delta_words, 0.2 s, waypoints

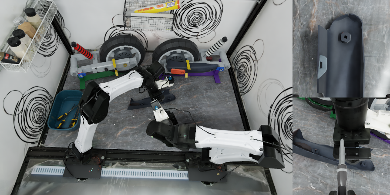R 62 692 313, -19 48 86, 90 -27 35, 10. L 66 793 470, 38 92 12, 29 0 -96, 87. Camera 886, 0 87 49, 100 0 0

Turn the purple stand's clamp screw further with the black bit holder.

R left 34 down 4 near 3 tipaway 2 cw 3 tipleft 4 close 10 L right 0 tipaway 0 open 1
